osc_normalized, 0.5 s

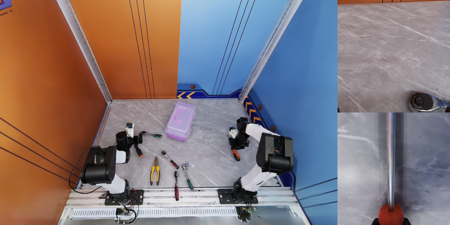R 270 -367 23, -2 -3 -100, 3 -100 3, 20. L 374 293 69, 90 -16 -39, -16 -99 3, 93. Camera -142 63 873, 65 0 -76, -1 -100 -1

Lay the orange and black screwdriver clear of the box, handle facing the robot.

[0.002, -0.002, 0.000, 0.000, 0.000, 0.000, 1.00, 0.000, 0.000, 0.000, 0.000, 0.000, 0.000, -1.00]
